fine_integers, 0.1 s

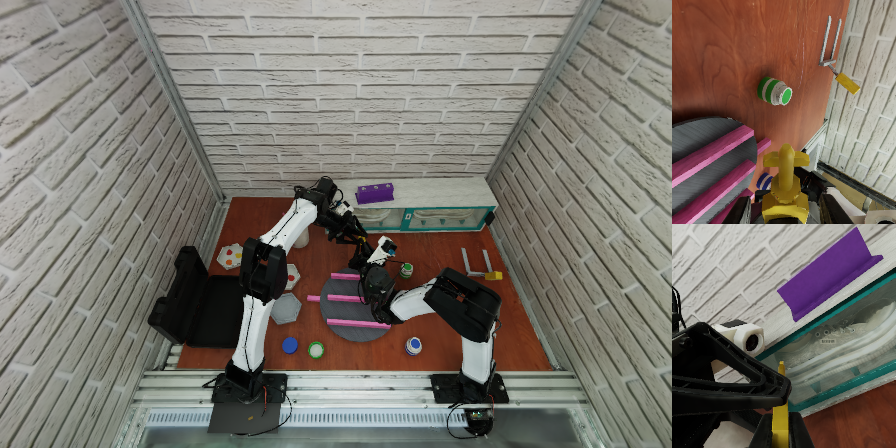R 385 -19 162, 99 12 4, 12 -79 -60, 8. L 399 -10 169, -14 -80 -59, 4 -60 80, 41. Camera -117 65 879, 63 0 -78, 0 -100 0
38465,-1876,16225,-18030,4847,-17975,753,39865,-953,16873,22072,-320,-1730,4137

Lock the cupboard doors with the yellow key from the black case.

38424,-2171,16241,-18057,4812,-18033,0,40138,902,18156,22126,-359,-1719,4224
